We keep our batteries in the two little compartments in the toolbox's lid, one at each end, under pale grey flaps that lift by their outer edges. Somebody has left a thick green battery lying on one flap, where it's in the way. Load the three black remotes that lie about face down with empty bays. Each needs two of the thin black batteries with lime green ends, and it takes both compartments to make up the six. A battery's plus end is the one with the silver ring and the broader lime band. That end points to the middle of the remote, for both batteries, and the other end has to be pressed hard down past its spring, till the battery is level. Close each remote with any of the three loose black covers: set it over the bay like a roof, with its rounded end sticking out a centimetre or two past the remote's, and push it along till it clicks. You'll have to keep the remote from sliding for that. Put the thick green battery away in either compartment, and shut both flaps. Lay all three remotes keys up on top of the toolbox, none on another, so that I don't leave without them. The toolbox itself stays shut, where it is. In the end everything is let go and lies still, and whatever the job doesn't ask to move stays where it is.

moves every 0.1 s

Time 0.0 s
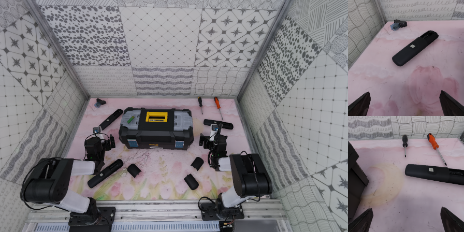C553 R558707371496545589600501504092 L399707364472543586596513525093

R495495502500494500460
R491489503500488499460
R485481506500481499460
R483471510501476499460
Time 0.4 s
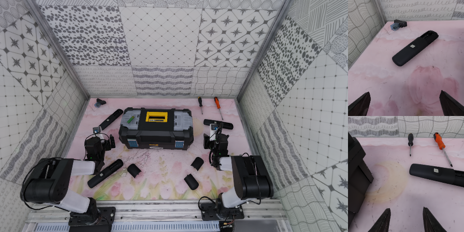C553 R557705372488547588599501514033 L399707364472543586596513525093

R482467510502473499460
R483471506500470499476
R485475502499469500494
R487475501499468500500
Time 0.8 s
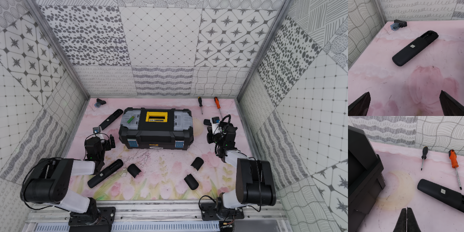C553 R555696376467545583593499537000 L399707364472543586596513525093

R484476499500467501500
R480479497500467501500
R472488495500467502500
R467496492499467503500
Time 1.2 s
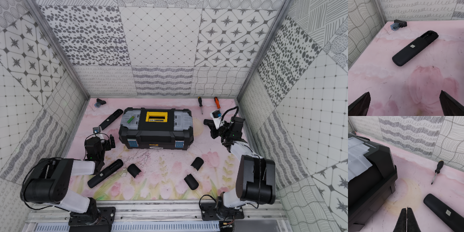C553 R551688379446543572579497561000 L399707364472543586596513525093

R463500491500469504500
R464499491501473504500
R467497492502477504500
R474496493502483503500
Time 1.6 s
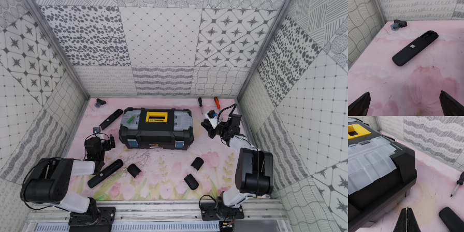C553 R543688377430542558563498577000 L399707364472543586596513525093

R478496495501487503500
R482496496501489503500
R482497497500490503500
R483497498500491503500
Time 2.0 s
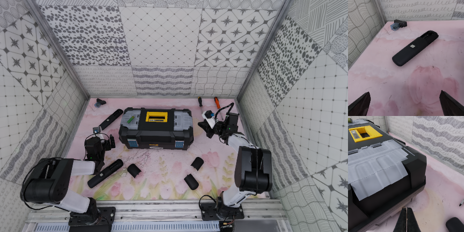C553 R539688377425540553557498582000 L399707364472543586596513525093

R484497498500492502500
R484497498500493502500
R484497498500493502500
R487498498500494503500
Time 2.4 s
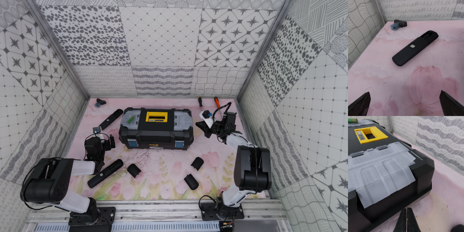C553 R536688377423540550554498584000 L399707364472543586596513525093

R491498499500495503500
R494497499500496502500
R494496499500496502500
R494496499500496502500
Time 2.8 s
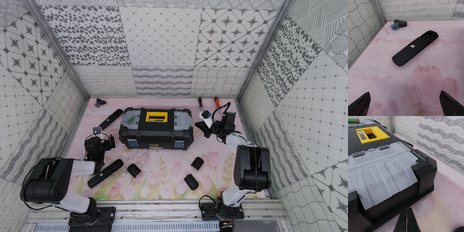C553 R535688377422540549553498585000 L399707364472543586596513525093

R495496499500496502500
R495498499500497502500
R496500498
R497501498
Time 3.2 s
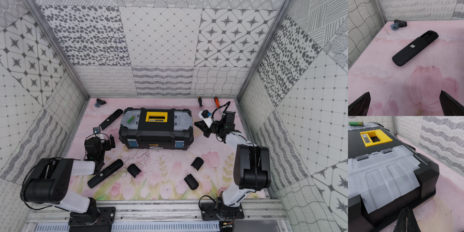C553 R534687376420538547550498586000 L399707364472543586596513525093

hold
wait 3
R496501500
R491501500499500500500
R489501501
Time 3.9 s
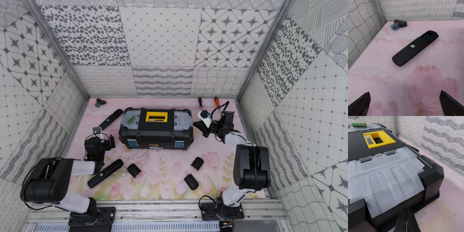C553 R531687376419537545548499587000 L399707364472543586596513525093

R491501502
R497497503
R502494504499503499500
R504487504500504499500
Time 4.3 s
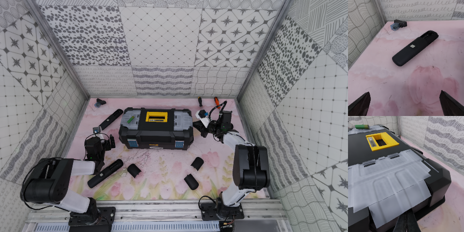C553 R529686376418537544548500588000 L399707364472543586596513525093

R506479504500504499500
R503470503499506496500
R501460502499508494500
R494452501498511492500
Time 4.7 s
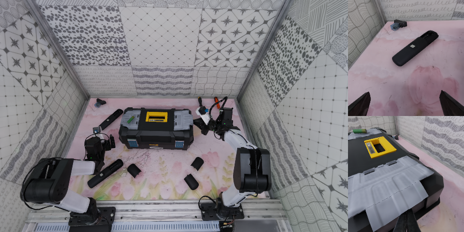C553 R529679376421541546551501586000 L399707364472543586596513525093

R489452499496513491500
R483460499493516490500
R481468499490519489500
R479477500488521489500
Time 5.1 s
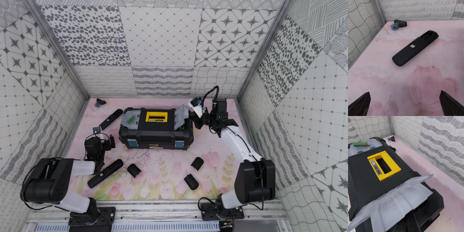C553 R519666376429549551558499582000 L399707364472543586596513525093

R478482501488523489500
R479488502488524489500
R480493503489525489500
R486502506489524490500
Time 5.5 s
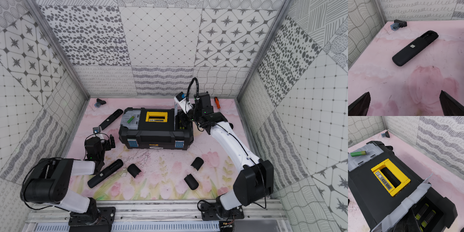C553 R506660374441560554568501573000 L399707364472543586596513525093

R491508506489523490500
R499509507491520492500
R503505506494517493500
R516503505493518494516
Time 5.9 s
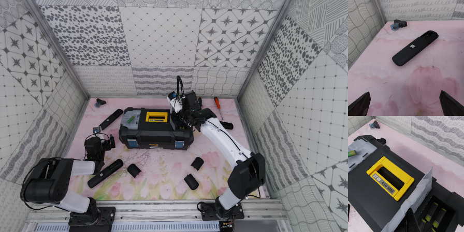C553 R502664374453570554577502563001 L399707364472543586596513525093

R526502503491520495516
R533503501488523495511
R535506498486523495500
R529506499489519495500
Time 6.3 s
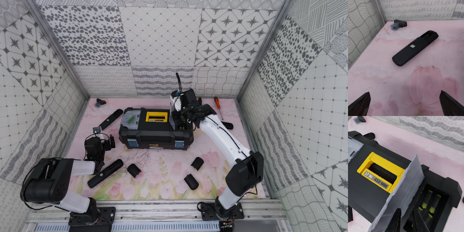C553 R506664373464577552586507550014 L399707364472543586596513525093

R529508498487520495500
R527508497486521495500
R523505499489518495500
R521506496488520495500
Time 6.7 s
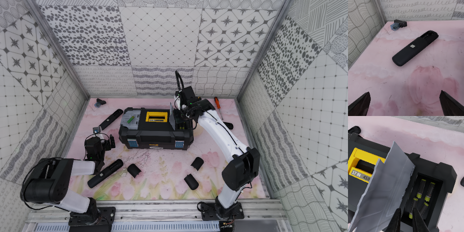C553 R510667372473585545593510536014 L399707364472543586596513525093

R520507494487520494500
R517505496489517495500
R517507495488518494500
R517507493487519494500
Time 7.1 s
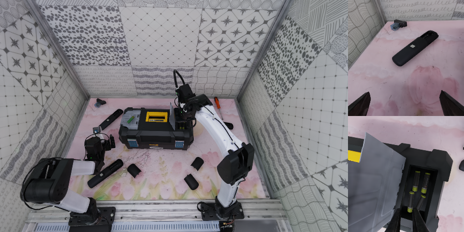C553 R512668372481591537597511521014 L399707364472543586596513525093

R516505494489517494500
R516506493489516493500
R516506491489516493500
R514503494492512494500
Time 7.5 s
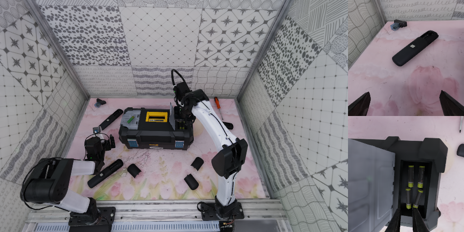C553 R514670371488595529599511507014 L399707364472543586596513525093

R512503494495509494500
R511501495498505495500
R510499498500504495500
R509498500501503496500
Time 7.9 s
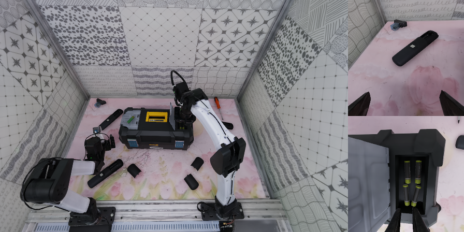C553 R515671369490596525600509503014 L399707364472543586596513525093

R509498501501503496500
R507498501501502496500
R505497502501501497500
R503499501
